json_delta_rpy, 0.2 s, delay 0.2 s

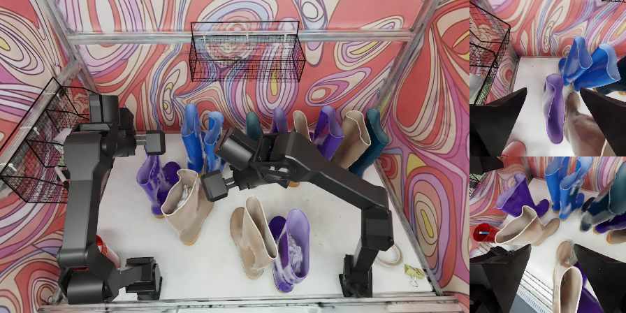R 172 55 335, 44 40 -80, 49 -86 -16, 70. L 287 312 348, 71 1 -71, 2 -100 0, 86. Camera -208 43 874, 64 0 -77, -1 -100 -1

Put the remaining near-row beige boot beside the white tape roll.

{"right": {"position": {"x": -7.2, "y": -13.9, "z": -14.9}, "rotation": {"roll": -2.4, "pitch": 0.5, "yaw": -3.5}, "grip": 0.81}}
